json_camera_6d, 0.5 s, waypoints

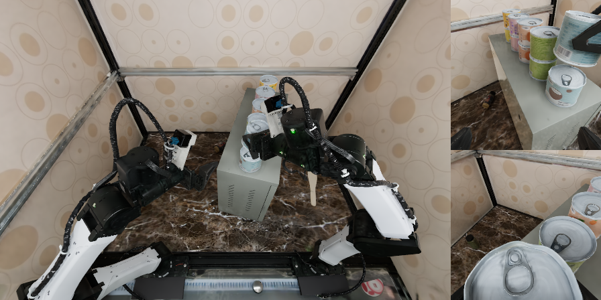R 93 -45 535, -46 -33 83, 88 -32 36, 75. L -70 19 526, 61 -40 68, 77 49 -40, 92. Camera 872, 1 -65 -76
{"right": {"position": [0.093, -0.045, 0.535], "rotation": [-0.144, -0.887, -0.438, 0.879, -0.318, 0.356], "gripper": 0.075}, "left": {"position": [-0.070, 0.019, 0.526], "rotation": [0.170, -0.774, -0.610, 0.774, 0.488, -0.404], "gripper": 0.092}}

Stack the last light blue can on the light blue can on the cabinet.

{"right": {"position": [0.090, -0.041, 0.541], "rotation": [-0.165, -0.891, -0.423, 0.880, -0.327, 0.345], "gripper": 0.061}, "left": {"position": [-0.070, 0.019, 0.526], "rotation": [0.167, -0.774, -0.610, 0.772, 0.488, -0.407], "gripper": 0.092}}
